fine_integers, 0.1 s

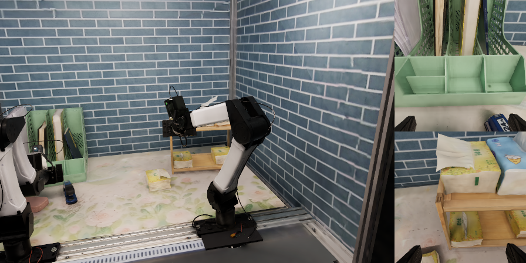R 354 -220 240, 92 -13 -37, -13 -99 1, 85. L 367 314 105, 97 7 -22, 7 -100 1, 93. Camera -765 -41 581, 93 -21 -30, -23 -97 -1
35367,-21983,23954,25300,-1593,17106,8488,36685,31404,10502,-24197,-1003,-19388,9280

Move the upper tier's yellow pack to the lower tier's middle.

37510,-23404,26036,25356,-1493,16955,8472,36688,31403,10506,-24197,-1002,-19391,9280
